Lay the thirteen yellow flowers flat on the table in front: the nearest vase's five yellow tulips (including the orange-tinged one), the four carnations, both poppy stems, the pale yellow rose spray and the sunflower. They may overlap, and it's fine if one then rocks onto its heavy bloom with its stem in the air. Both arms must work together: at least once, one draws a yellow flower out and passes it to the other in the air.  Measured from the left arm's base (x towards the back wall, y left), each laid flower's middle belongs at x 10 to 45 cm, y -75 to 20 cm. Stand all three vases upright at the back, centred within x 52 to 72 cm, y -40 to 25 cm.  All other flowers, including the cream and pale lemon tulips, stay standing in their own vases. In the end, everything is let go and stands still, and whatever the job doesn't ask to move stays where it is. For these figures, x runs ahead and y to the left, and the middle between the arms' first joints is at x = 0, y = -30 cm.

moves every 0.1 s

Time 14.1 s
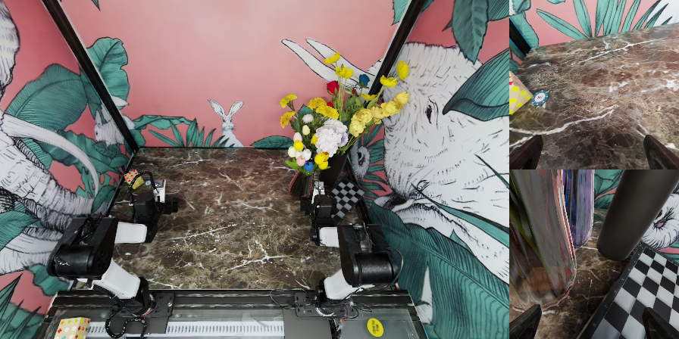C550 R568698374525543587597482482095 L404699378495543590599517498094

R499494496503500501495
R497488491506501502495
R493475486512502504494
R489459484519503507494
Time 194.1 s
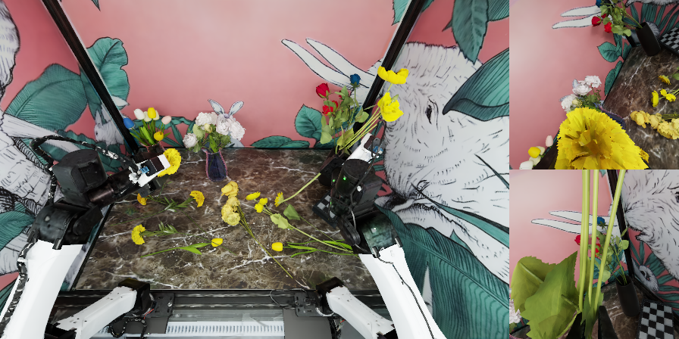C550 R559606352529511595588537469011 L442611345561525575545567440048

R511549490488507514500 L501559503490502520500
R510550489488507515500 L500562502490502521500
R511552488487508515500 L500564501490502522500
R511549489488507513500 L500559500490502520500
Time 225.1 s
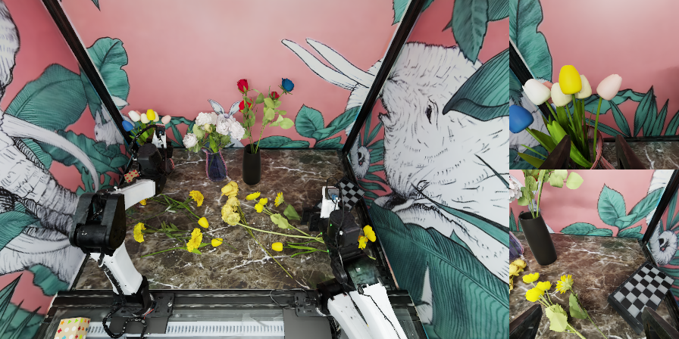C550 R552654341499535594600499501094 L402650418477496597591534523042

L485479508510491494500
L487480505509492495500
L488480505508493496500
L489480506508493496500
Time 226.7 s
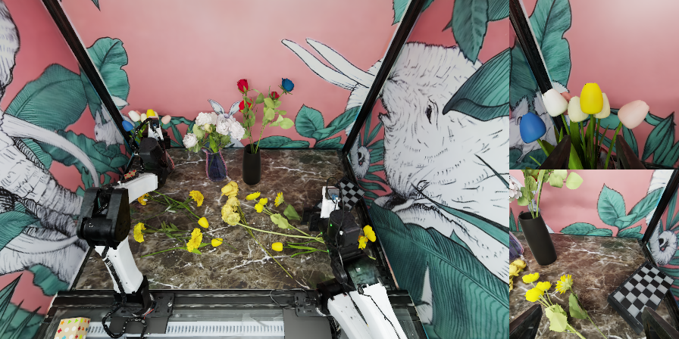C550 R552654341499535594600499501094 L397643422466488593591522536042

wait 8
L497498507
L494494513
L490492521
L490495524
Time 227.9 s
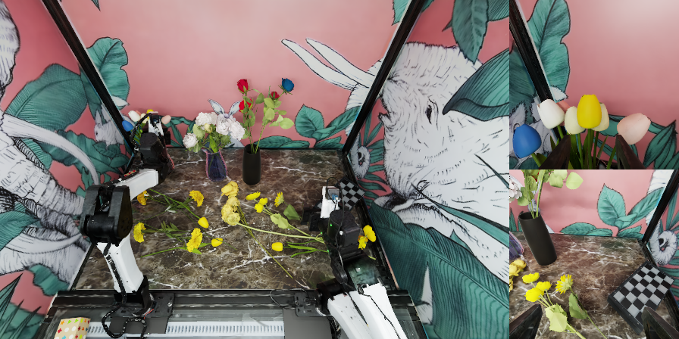C550 R552654341499535594600499501094 L397640427466487593591522536042

L489500519
L490505517
L492505515
L493503516
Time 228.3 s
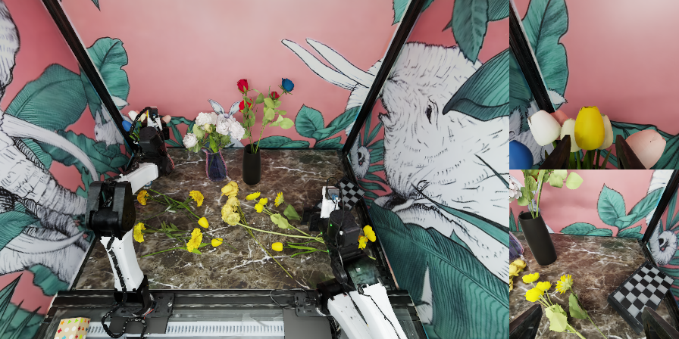C550 R552654341499535594600499501094 L395640433466488593590523536042

L493502513
L493502510
L494502509
L494502509
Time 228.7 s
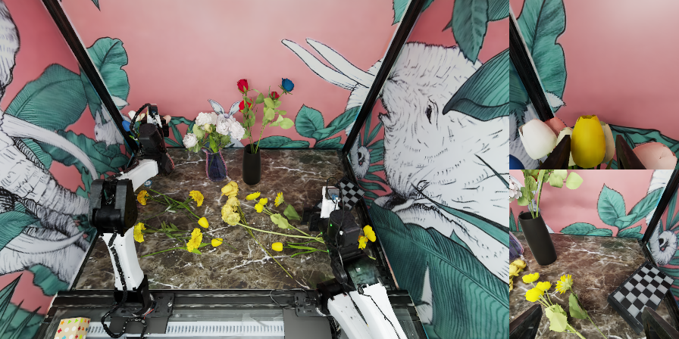C550 R552654341499535594600499501094 L393639436466488593590523536042

L494502509
L494503509
L494503507
L495503504499501500495
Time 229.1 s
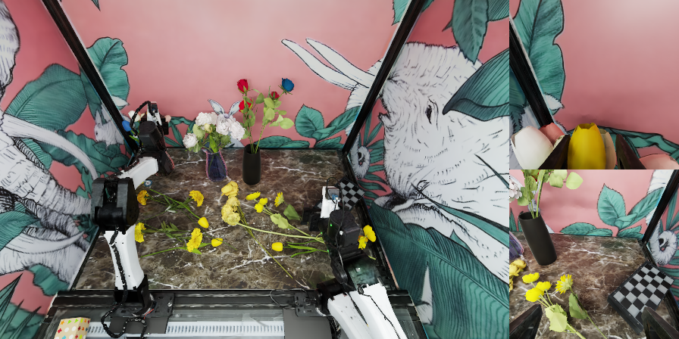C550 R552654341499535594600499501094 L393639439466488593590523536041

L496503502499501500495
L497503501499501500494
L497503501499501500494
L497502500500500500494
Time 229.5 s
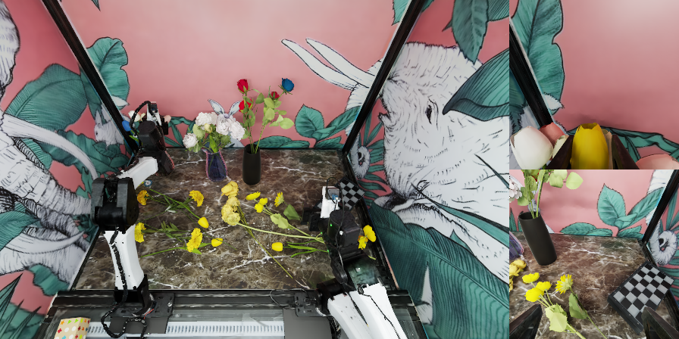C550 R552654341499535594600499501094 L392639439466488593591523536034

L497502500500500499494
L498502500500500499494
L499502500500500499494
L500502500500500500494
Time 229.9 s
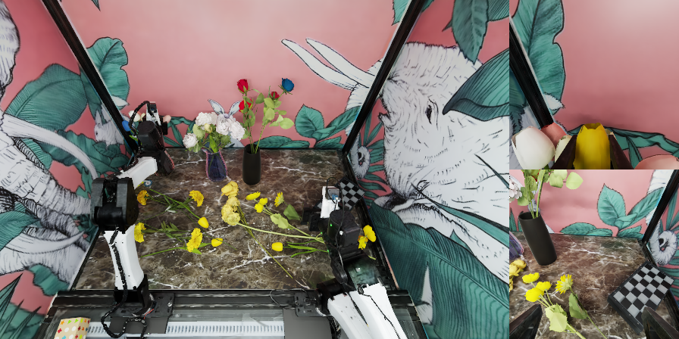C550 R552654341499535594600499501094 L392639439466488593591523535028

L500502500500500500495
L500502500500500500495
L500502500500500500507
hold
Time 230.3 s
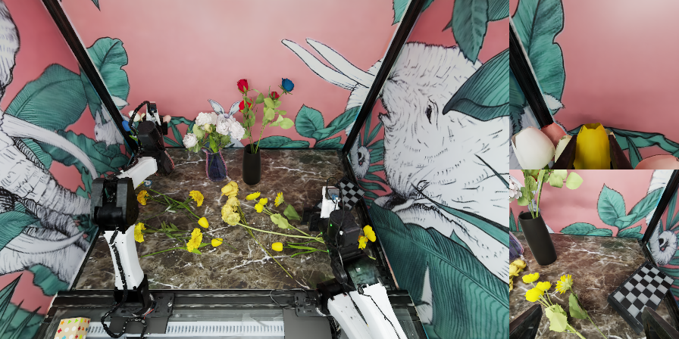C550 R552654341499535594600499501094 L392639439466488593591523535027

L500502500
L500502500
L500502500
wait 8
L501493501
L503484503
L506466504500500500500
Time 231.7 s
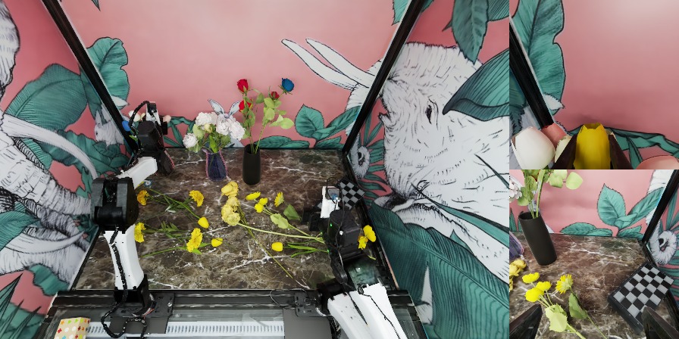C550 R552654341499535594600499501094 L392639439466489593591523535027

L508447505502501500500
L511432502504501501500
L512428499505500501500
L515432496503501501500
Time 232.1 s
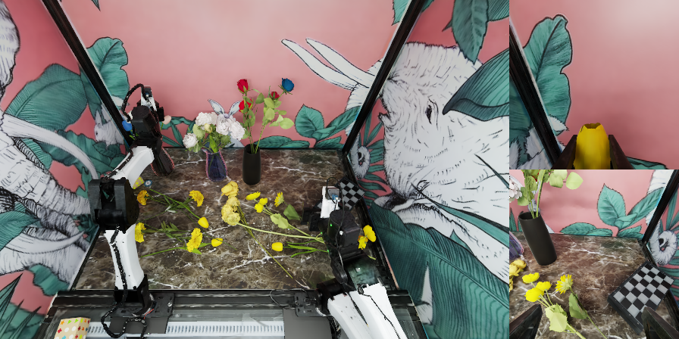C550 R552654341499535594600499501094 L393620441467483593591521536028

L517436494502501502500
L517440492502501502500
L516444491501500503500
L517448484503500503500
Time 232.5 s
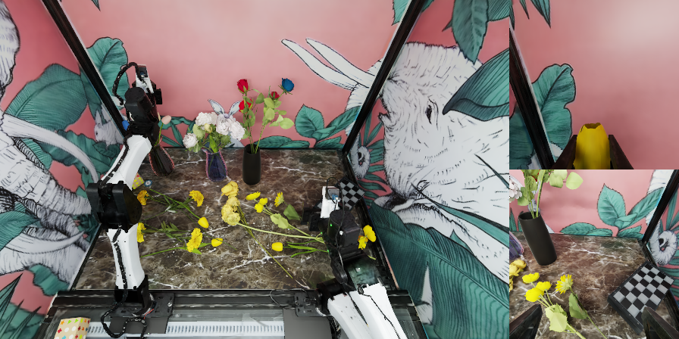C550 R552654341499535594600499501094 L397602440469477592592519535028

L518451477504500504500
L519452469507500505500
L520441460510501505500
L513441460511500504500
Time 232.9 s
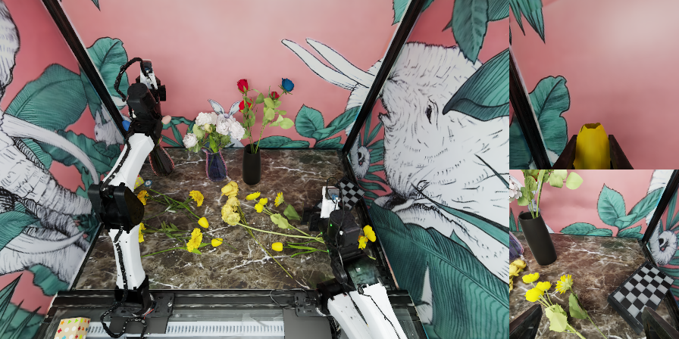C550 R552654341499535594600499501094 L404595437473475593592521533028

L513431449516500504500
L508440456515500503500
L512440451516500504500
L514449445518501504500
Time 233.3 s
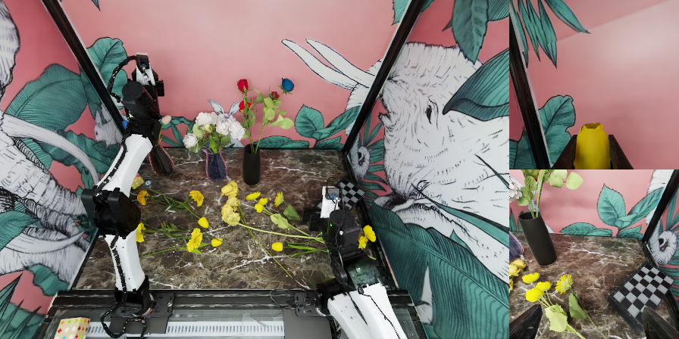C550 R552654341499535594600499501094 L407585429474465590592520534028

L516459438518501504500
L517462432520501504500
L511456443520501503500
L505455454517500502500
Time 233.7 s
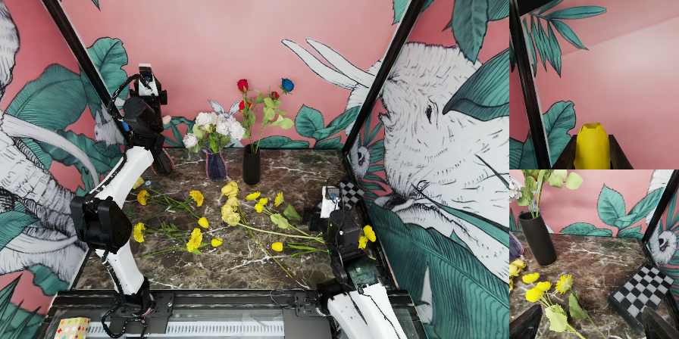C550 R552654341499535594600499501094 L412584418478455587592519534028

L506462453517500502500
L512474446516501503500
L515479438518501504500
L514471445517501504500
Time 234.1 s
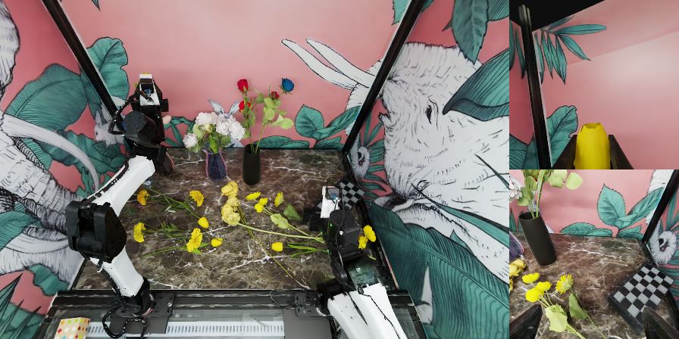C550 R552654341499535594600499501094 L414586411479449584592519534028

L512468442520501503500
L511471440520501503500
L513480436520502504500
L512478445517502504500
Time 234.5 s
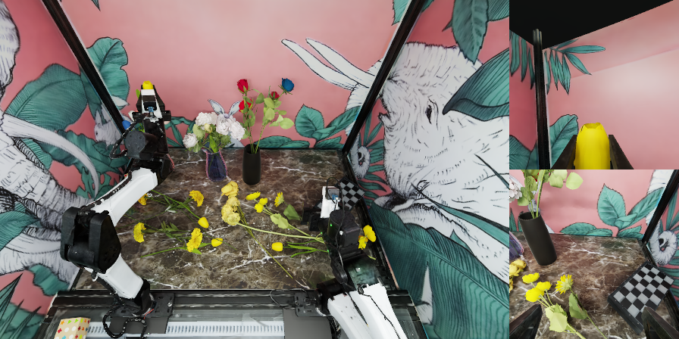C550 R552654341499535594600499501094 L420586398484438576593517534028

L514474445516501503500
L517473445515500502500
L522477441514500502500
L515478452511499502500
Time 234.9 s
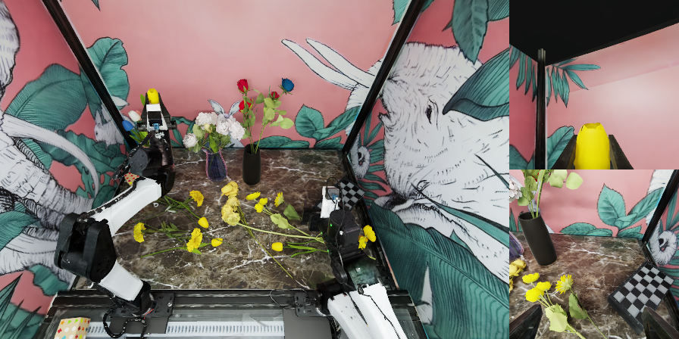C550 R552654341499535594600499501094 L427585386489429570594515531028

L511485455503499506500
L512493457496501510500
L510495464495501509500
L514500466492503512500
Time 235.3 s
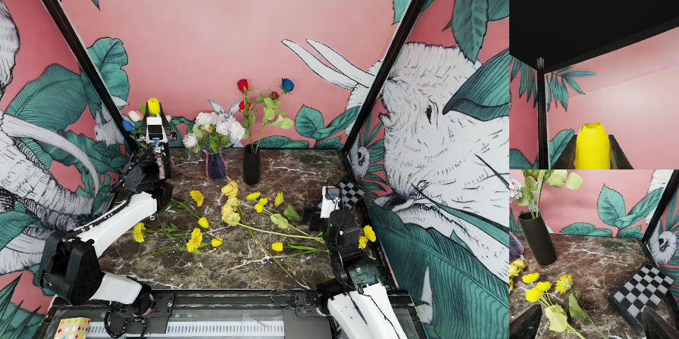C550 R552654341499535594600499501094 L430584374494429570593521529028

L517511471488504516500
L520527473483506520500
L521530471482507522500
L519531472483508522500
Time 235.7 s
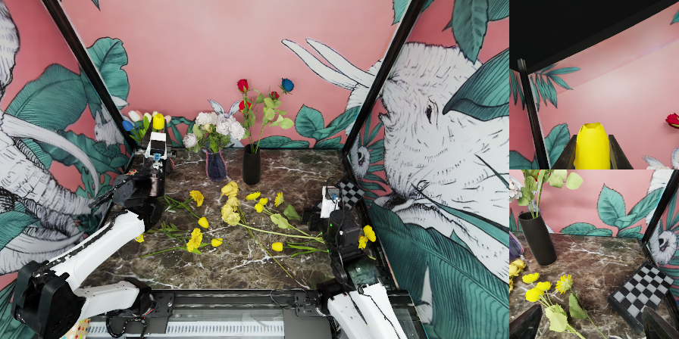C550 R552654341499535594600499501094 L435592365509440579590539519028

L518536474482508522500
L514529483486505517500
L514533484485506518500
L513537483485506518500
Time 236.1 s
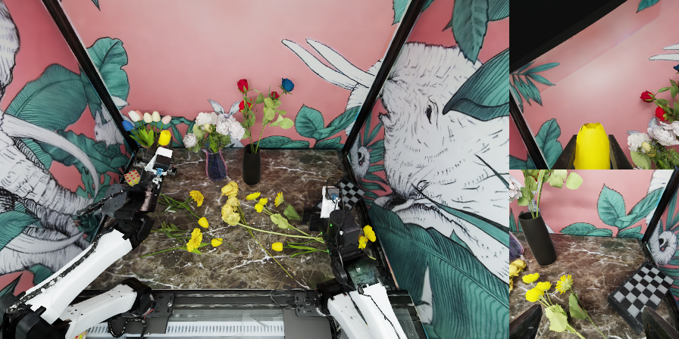C550 R552654341499535594600499501094 L438601360523454586584554507028

L510532484487505516500
L509531480488506516500
L508534478487506517500
L507532481488506515500
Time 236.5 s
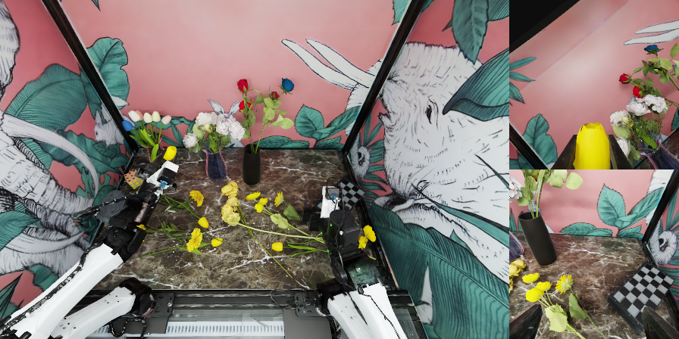C550 R552654341499535594600499501094 L440611355533469589575566495028

L506534478488506515500
L506537478487507516500
L505534480488506515500
L505536478488507516500
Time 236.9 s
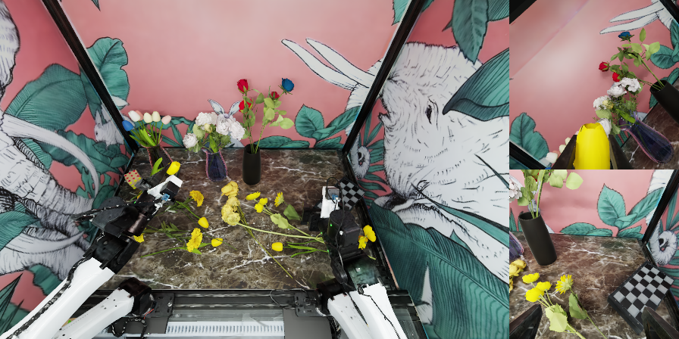C550 R552654341499535594600499501094 L441621349541485590566573483028

L505539477487507517500
L504535479489506515500
L503537477488507515500
L502539476488507516500
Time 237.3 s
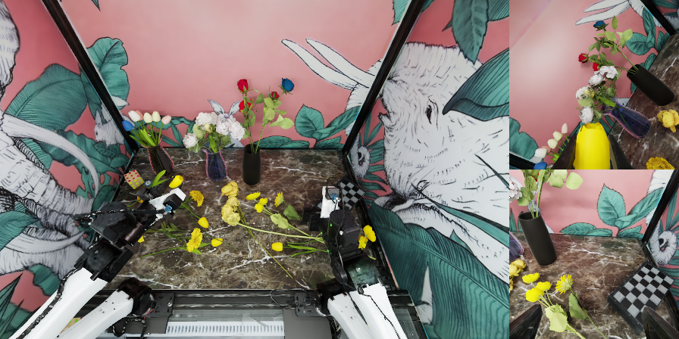C550 R552654341499535594600499501094 L442631344547501588555578470028

L501534478490507514500
L501537476488507515500
L500539475488508516500
L500532477490507514500
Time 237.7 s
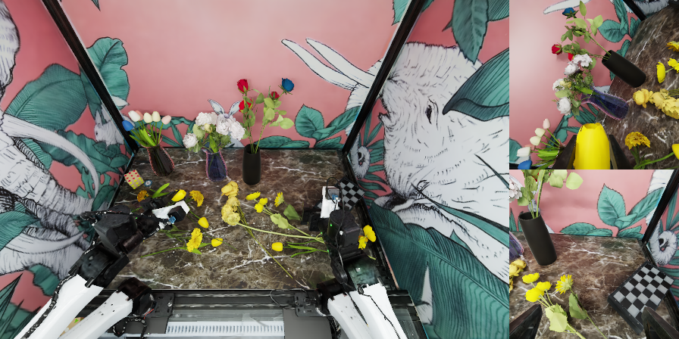C550 R552654341499535594600499501094 L442642339551518584542580457028

L499534475490508514500
L499537473489508515500
L499531476490508513500
L499534475489508514500
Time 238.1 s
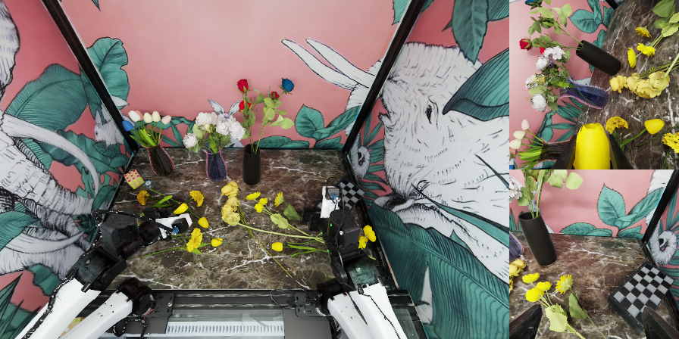C550 R552654341499535594600499501094 L442653334552535578529579445028

L497537474489509515500
L497530477491508513500
L497533476490508514500
L497535474489509515500
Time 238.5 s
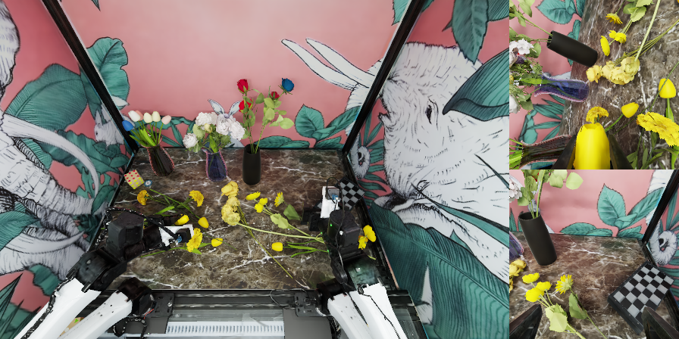C550 R552654341499535594600499501094 L442663328552550569515574435028

L497530477491508513500
L494535478490507514500
L493538478489508515500
L494532481490507513500
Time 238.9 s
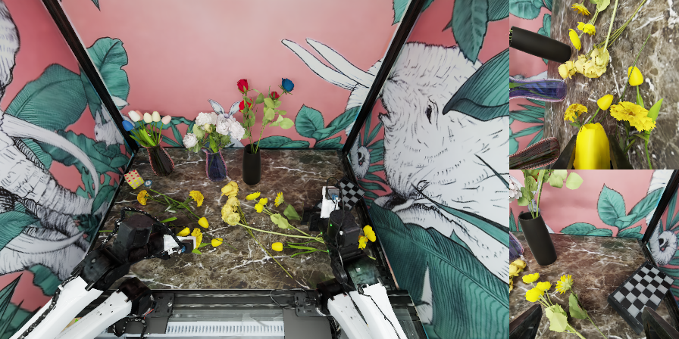C550 R552654341499535594600499501094 L441674323549564559501567426028

L494534481489508514500
L494536480489509515500
L495530482491508513500
L495533483492507511500
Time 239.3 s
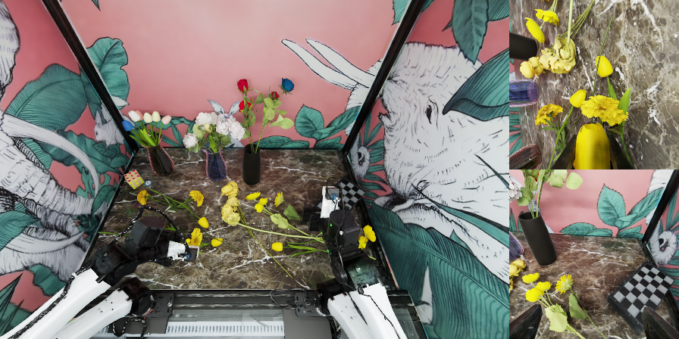C550 R552654341499535594600499501094 L440685319544577546488556418027

L494535486494506510500
L494540488495506509500
L496537492498505507500
L499529498502504503500
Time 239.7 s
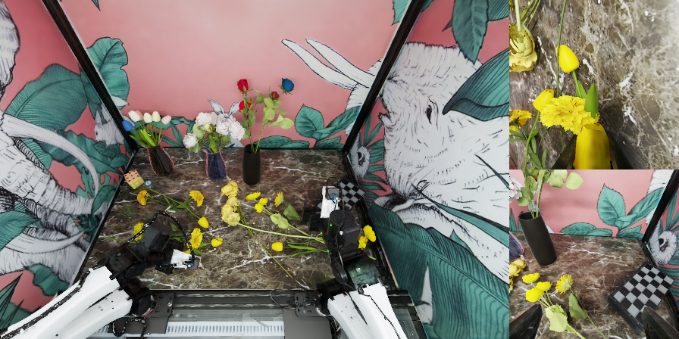C550 R552654341499535594600499501094 L438700314537585537480546413027

L502521502504503500500
L503514504505502499500
L503509505505502499500
L503504505505502499500
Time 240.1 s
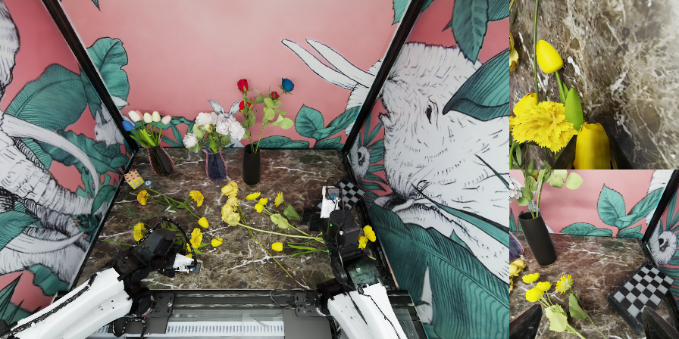C550 R552654341499535594600499501094 L438707314537585537480546414027

L503503504505502499500
L502503503504502499500
L501504502504502500500
L501504502503502500500
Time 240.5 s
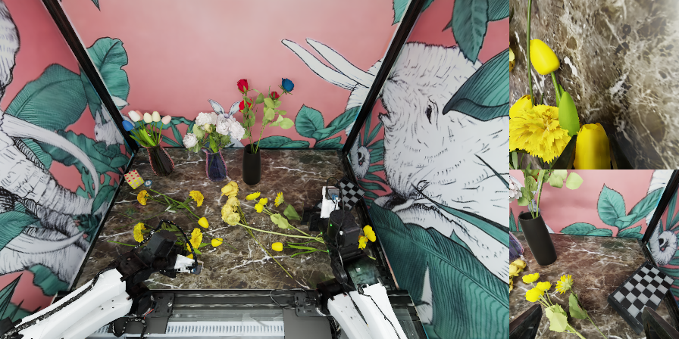C550 R552654341499535594600499501094 L439710314538585538480547414027

L501504501503502500500
L501503502503502500500
L501500501503502500500
L501498502503502500500
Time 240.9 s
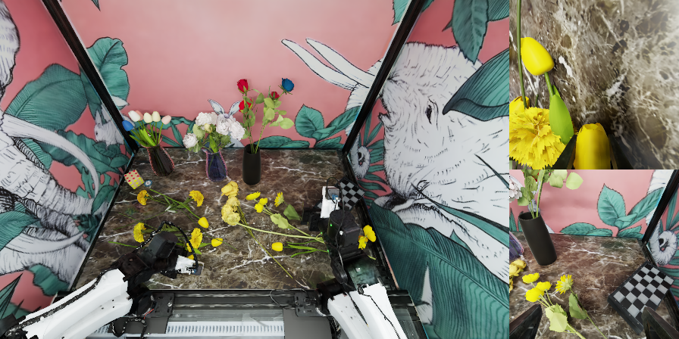C550 R552654341499535594600499501094 L439712315538584538480547414027

L501496501503502500500
L501497501503502500500
L501497500502502500500
L500497500
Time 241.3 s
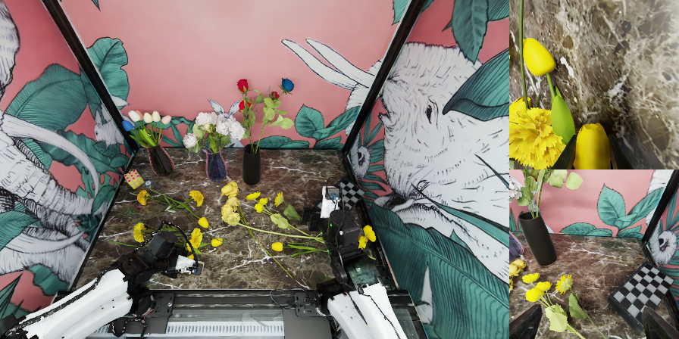C550 R552654341499535594600499501094 L439712315538584538480548415027

L500497500
L500497500
hold
hold
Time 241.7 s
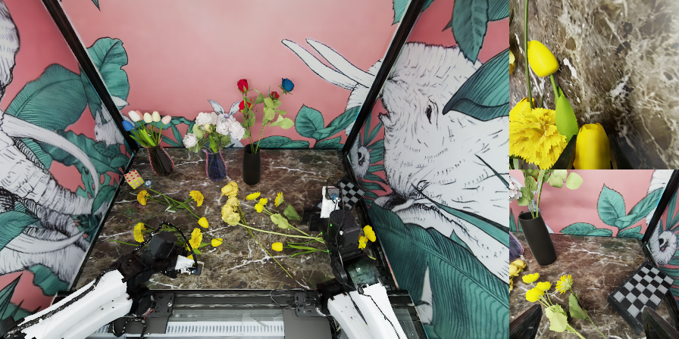C550 R552654341499535594600499501094 L439711315539583539479550416027

hold
hold
hold
hold
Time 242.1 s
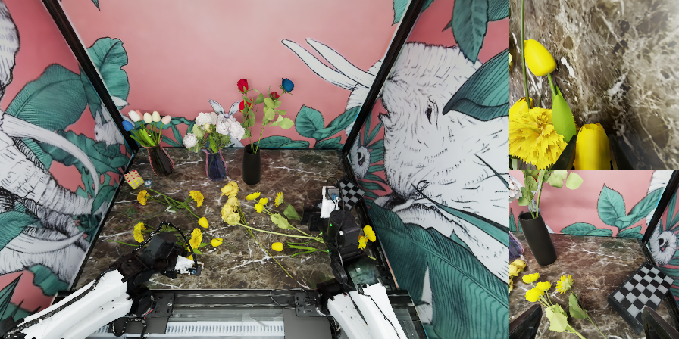C550 R552654341499535594600499501094 L439711315538584539478549416027

hold
L501499501501500500526
L501499501501500500526
L501499501501500500516
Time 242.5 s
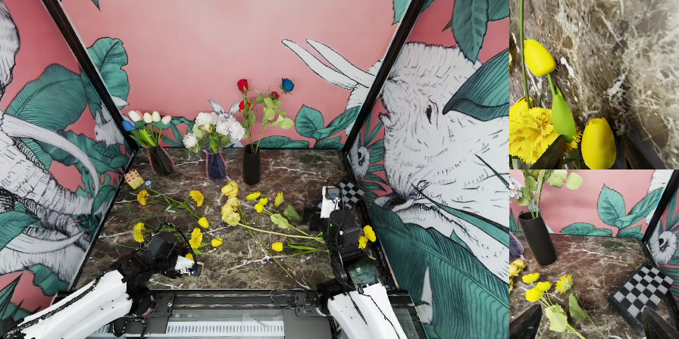C550 R552654341499535594600499501094 L439711315538584539478549416052

hold
hold
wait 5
L497491497
L493484493
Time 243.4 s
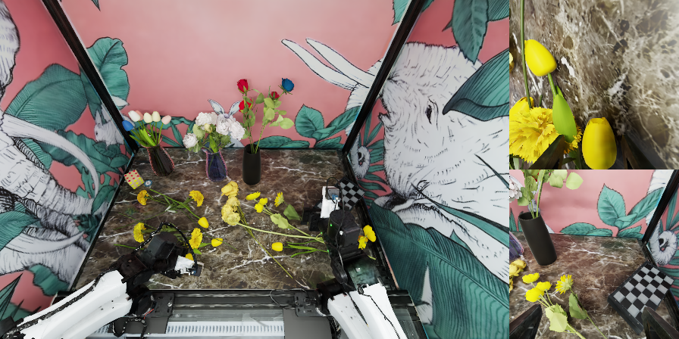C550 R552654341499535594600499501094 L439710315538583540478550416053

L485469486499497498500
L480457480499495497500
L478461480497489494500
L480472481494485491500
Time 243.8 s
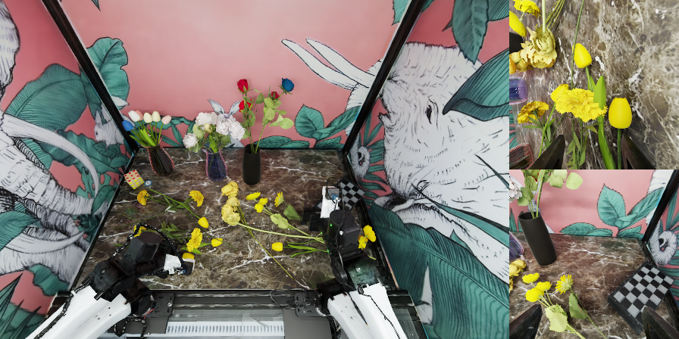C550 R552654341499535594600499501094 L435694313543575550488559420053

L482484486491482489500
L486484491492480487500
L490479498495480484500
L493476503497479483500
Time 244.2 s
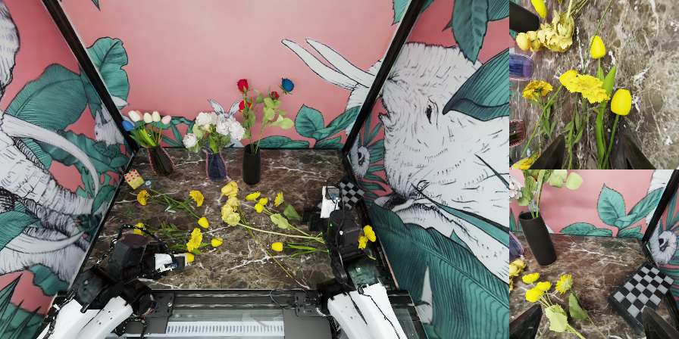C550 R552654341499535594600499501094 L430688312541572556511557419053

L492476508498478482500
L494476510499479481500
L493475513501478481500
L494473516503479480500
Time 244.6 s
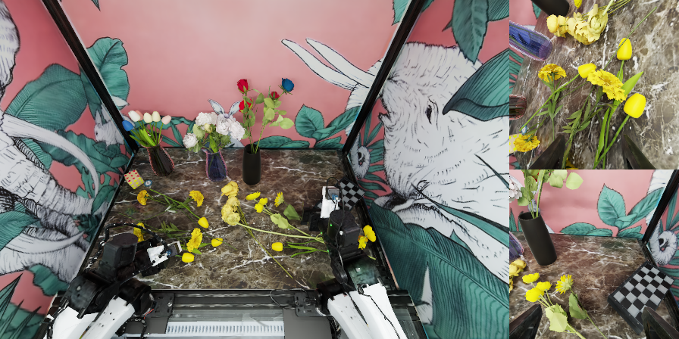C550 R552654341499535594600499501094 L427682315538566565538553424053

L494471519504479480500
L491470521505477480500
L491469522505478479500
L490469523506478479500
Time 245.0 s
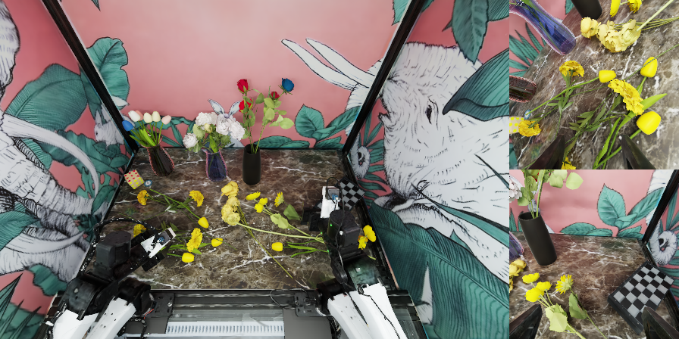C550 R552654341499535594600499501094 L425675321534558574562546436053

L486469525506477480500
L487470524505479480500
L485470525505478480500
L484470525506478480500
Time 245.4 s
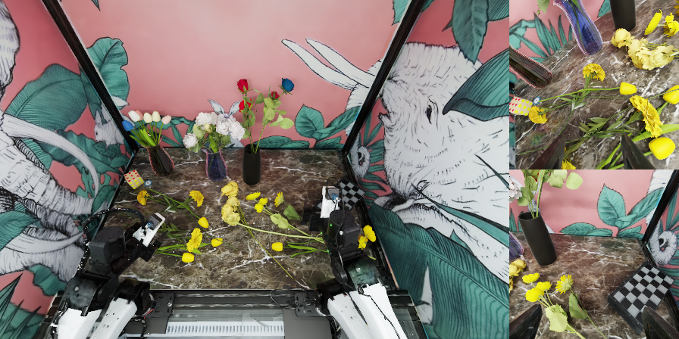C550 R552654341499535594600499501094 L421670326527551582579537451053

L483470524506478480500
L480469524507477480500
L477469524507477480500
L477469524507477480500
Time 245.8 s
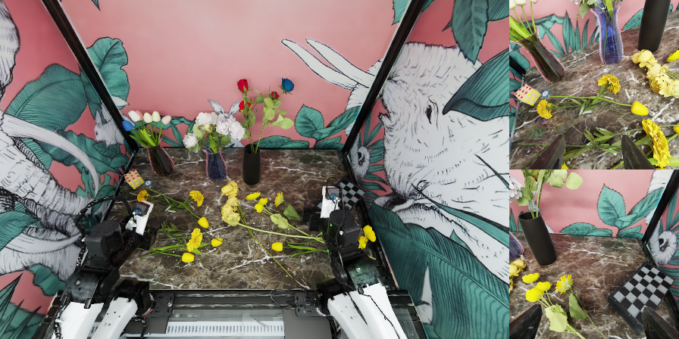C550 R552654341499535594600499501094 L415663333516544588594520473053

L477470523507478481500
L478470523507478481500
L480474519507482484500
L483477516507484487500
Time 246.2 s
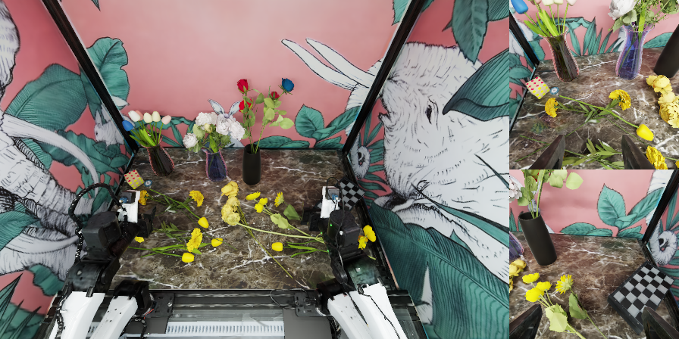C550 R552654341499535594600499501094 L410658339506540592599505491053

L488483510506489492500
L492486506505493495500
L494488504504496497500
L496489504504497499500
